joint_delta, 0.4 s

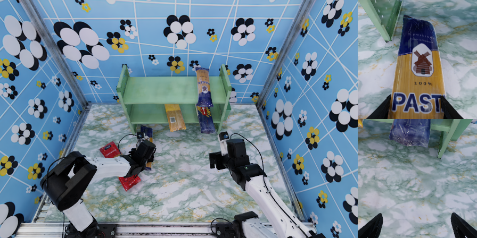R joints 13 56 36 -26 0 0, 289 -240 147, 68 15 -72, 21 -98 0, 92. L joints -38 100 44 7 -32 -32, 364 126 54, 76 6 -65, 9 -100 1, 60. Camera -115 -54 886, 64 0 -77, 0 -100 0

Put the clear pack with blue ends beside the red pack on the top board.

R500500500500500500501 L360275518243425403460
